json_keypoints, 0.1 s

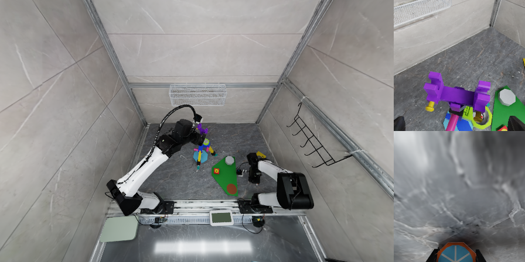R 166 -349 20, -8 -24 -97, 94 -34 1, 34. L 322 50 380, 71 -50 -49, -59 -81 -3, 95. Camera -122 65 910, 65 -1 -76, -1 -100 0
{"right": {"points": [175.4, -319.8, 135.6, 140.3, -340.0, 19.5, 190.9, -358.1, 19.8]}, "left": {"points": [236.7, 110.3, 439.2, 288.6, 3.9, 378.4, 356.2, 96.7, 382.2]}}

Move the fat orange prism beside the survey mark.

{"right": {"points": [174.7, -319.7, 146.3, 155.4, -345.4, 30.2, 174.3, -352.2, 30.3]}, "left": {"points": [236.7, 110.3, 439.1, 288.5, 3.8, 378.3, 356.3, 96.9, 382.2]}}
